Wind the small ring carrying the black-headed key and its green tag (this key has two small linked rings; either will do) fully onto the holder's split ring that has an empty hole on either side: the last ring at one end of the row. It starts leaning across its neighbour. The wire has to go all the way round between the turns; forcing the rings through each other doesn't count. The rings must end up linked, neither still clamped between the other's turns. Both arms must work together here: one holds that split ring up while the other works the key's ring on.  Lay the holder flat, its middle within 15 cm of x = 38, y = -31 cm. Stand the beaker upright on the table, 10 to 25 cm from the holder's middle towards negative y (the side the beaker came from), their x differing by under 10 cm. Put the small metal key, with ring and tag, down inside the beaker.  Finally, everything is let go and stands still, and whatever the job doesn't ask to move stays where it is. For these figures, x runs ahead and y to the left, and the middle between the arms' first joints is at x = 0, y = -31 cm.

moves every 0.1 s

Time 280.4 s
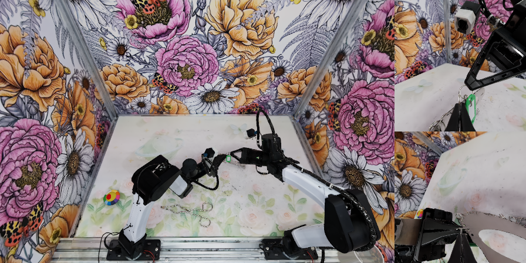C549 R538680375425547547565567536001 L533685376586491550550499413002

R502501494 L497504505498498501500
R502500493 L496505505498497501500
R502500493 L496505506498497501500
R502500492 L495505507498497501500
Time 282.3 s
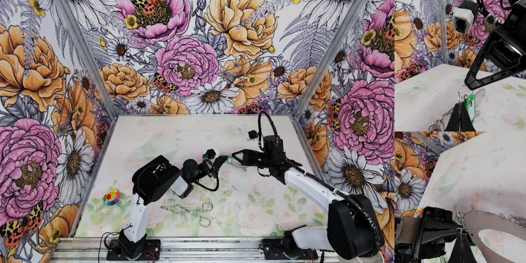C549 R540680373426548548566567535001 L534685374588491547547500412002

R500500498 L494505509498495501500
R499500498 L494505509498495501500
R499500498 L494505509498495501500
R499500498 L493505509498495501500
L493505510498495501500
L494505509498495501500
R499500498 L494505509498495501500
L494505509498495501500
L494505509498495501500
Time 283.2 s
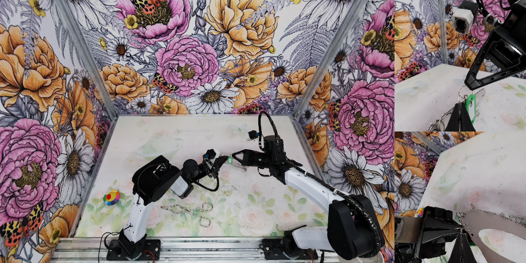C549 R540680373426548547565567535001 L534685374588491546547500412002

L493505509498495501500
L494505509498495501500
L494504509498496501500
R498497502 L498504503
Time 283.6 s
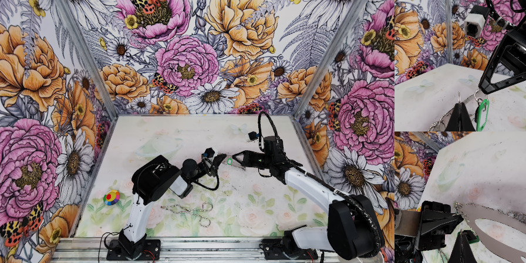C549 R540682372426550545566568533001 L532685377585491551552499414002

R498495503503500501499 L501505499
R498495503503500501499 L502505498498502502500
R498495503503500501499 L502505497498502502500
R498495503503500501499 L502505497498503502500
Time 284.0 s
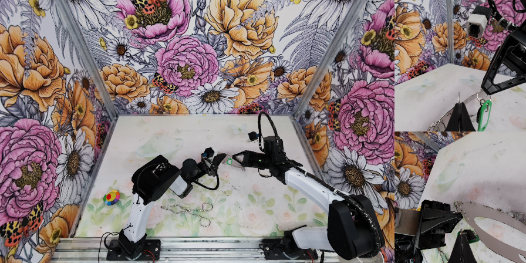C549 R540682372426550545566568533001 L532685377585491552552499415002

R498495503503500501499 L502505497498503502500
R498494503503500501499 L503505497498503502500
R498495503503500501499 L503505497498503502500
R498496503 L503505497498503502500
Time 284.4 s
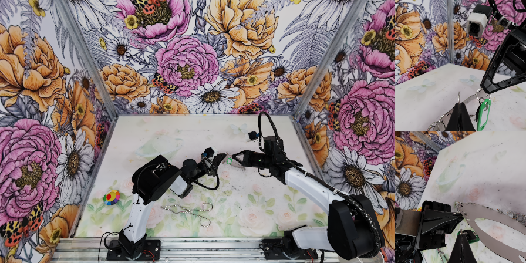C549 R540681372426549546566568534001 L532685377585491552553499415002

R498496502 L503505497498503502500
R498497502 L503505497498503502500
R498497502 L503504497498503502500
R498497501 L502504497498502501500
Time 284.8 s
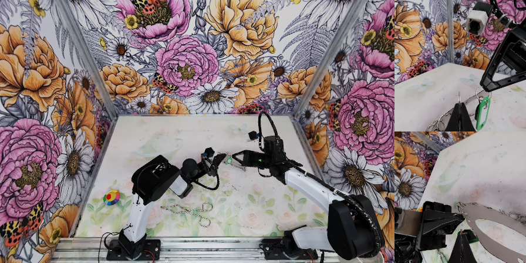C549 R540681372426549546565567534001 L532686377585492552552499415002

R499497501 L502503497
R499497501 L502502497
R498497501 L502502497
R498497501 L502502497
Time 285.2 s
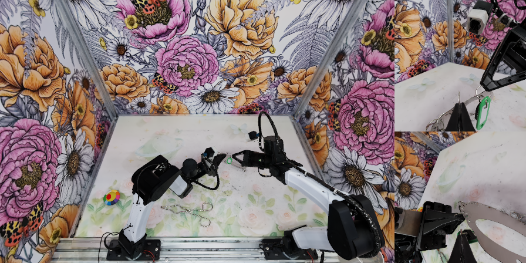C549 R540681372426549546565567534001 L532686377585492552552499415002

R503500487503502502499 L495510488496502507500
R507503474506504503499 L487518478492502513500
R506501476505504503499 L488516480493502512500
R503500482506504503499 L489519478493502514500
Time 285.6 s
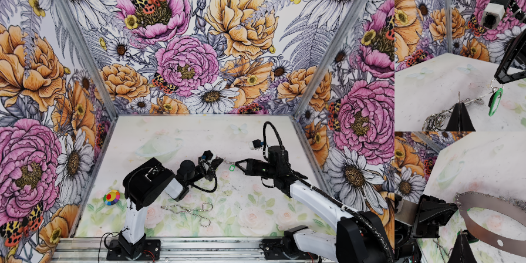C549 R543683364426546549565568534001 L528689372586503552552498414002

R500503486506504503499 L490525476491501517500
R499513481505504502499 L490537470488501522500
R499515481504504502499 L492541469487501524500
R496513488504504502499 L496546474487500525500
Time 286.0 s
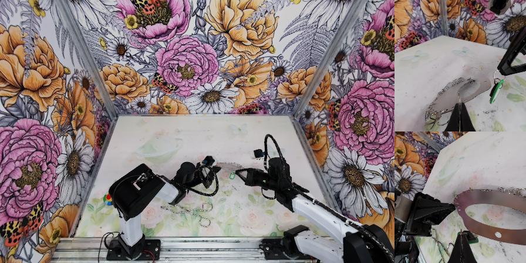C549 R543689356427544552565568534001 L526695363585523548550498413002

R495513492504503502499 L496552478487499526500
R496507498504503501499 L495542487490498520500
R496507498504503501499 L495537493491498518500
R495507498504502501499 L498529498493498515500
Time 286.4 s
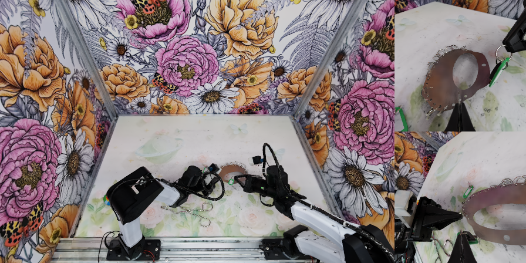C549 R542695352427544553565568534001 L525708357577546543550497414002

R495508497503502501499 L501521501495499513500
R496508498503502501499 L502517503497499510500
R496506500503502501499 L502517502498500508500
R496507499502502501499 L502517502498500507500
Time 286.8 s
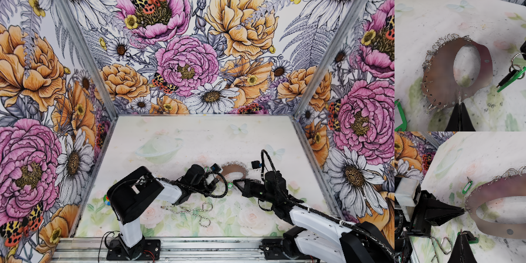C549 R541699350427543553565567535001 L524712358573554542551497414002

R496506500 L503516502499500506500
R496504500502502501499 L503514502499500505500
R497502502 L503511502500500504500
R498499503 L504512503500500503500
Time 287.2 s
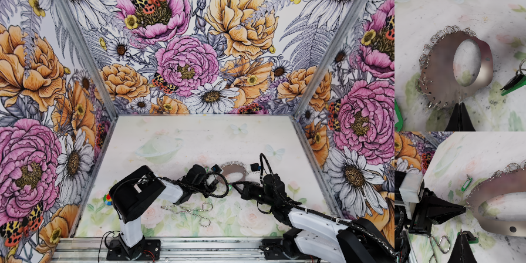C549 R540701348427543554565567535001 L524714358571557541552498414002

R499498504 L505513504
R499499503 L505514504
R499500503 L505510504
R499500502 L505505504
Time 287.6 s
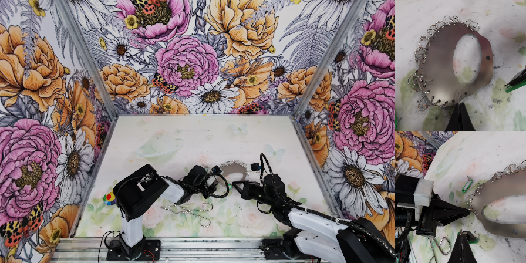C549 R540700349427542554565567536001 L524717358570559540552497414002

R499500502 L506503505
R499501502 L505503504
R499501502 L505503504
R499500502 L505503504
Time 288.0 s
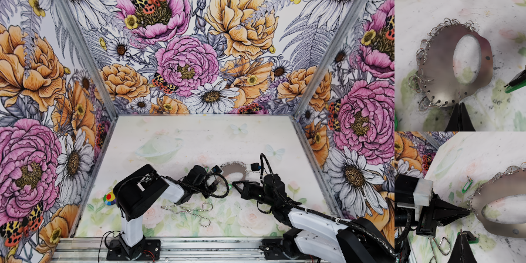C549 R540700349427542554565567536001 L524717358570558541552497414002

R499501502 L505503504
R499501502 L505504504
R499501502 L505503504
R499501502 L505503504
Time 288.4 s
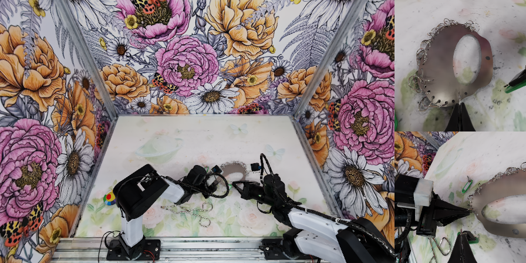C549 R540700349427542554565567536001 L524717358570558541552497414002

R499501502 L505504504
L505503504
L505503504
L505503504
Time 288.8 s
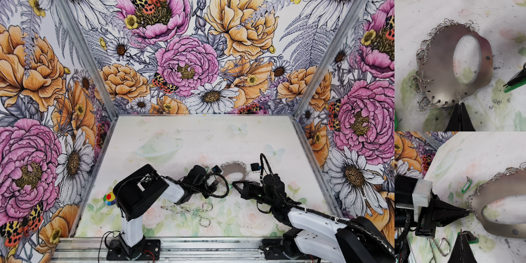C549 R540700349427542555565567535001 L524717358570558541552497414002

L505503504
L505504504
L504503503
L502502501
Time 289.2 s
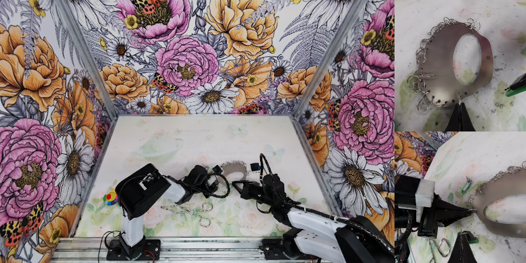C549 R540700349428542555565567535001 L525718359570558541552498414002

hold
hold
hold
hold
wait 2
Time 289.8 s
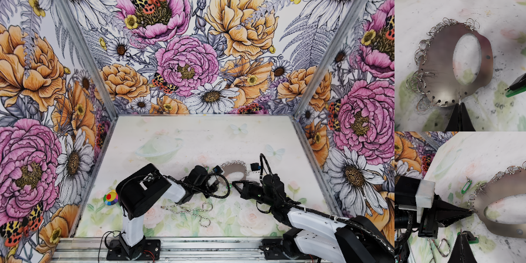C549 R540700349428542555565567535001 L525718359570558541551499414002

hold
hold
hold
hold
